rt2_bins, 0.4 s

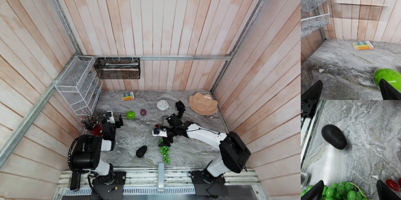R 210 -11 99, -6 67 -74, 100 7 -2, 85. L 380 321 119, 98 9 -20, 10 -99 4, 94. Camera -118 47 909, 64 0 -77, -1 -100 -1

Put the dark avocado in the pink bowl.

0 109 168 128 109 125 183 28 128 128 128 128 128 128 0
